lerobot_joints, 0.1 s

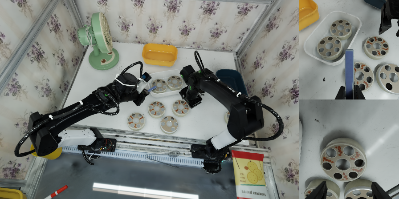R joints 27 90 67 -66 2 83, 242 -174 104, 6 0 -100, -81 -59 -5, 57. L joints -48 63 50 -26 2 0, 227 51 206, 52 -58 -62, -74 -67 0, 10. Camera -196 8 894, 49 3 -87, 7 -100 0
{"right_j1.pos": 27.3, "right_j2.pos": 90.3, "right_j3.pos": 67.4, "right_j4.pos": -65.8, "right_j5.pos": 1.9, "right_j6.pos": 82.9, "right_grip.pos": 63, "left_j1.pos": -48.2, "left_j2.pos": 62.7, "left_j3.pos": 50.1, "left_j4.pos": -25.6, "left_j5.pos": 2.0, "left_j6.pos": 0.2, "left_grip.pos": 11}

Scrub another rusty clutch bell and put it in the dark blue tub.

{"right_j1.pos": 28.6, "right_j2.pos": 85.8, "right_j3.pos": 56.5, "right_j4.pos": -56.9, "right_j5.pos": 0.4, "right_j6.pos": 75.5, "right_grip.pos": 64, "left_j1.pos": -48.2, "left_j2.pos": 62.7, "left_j3.pos": 50.1, "left_j4.pos": -25.6, "left_j5.pos": 2.0, "left_j6.pos": 0.2, "left_grip.pos": 0}
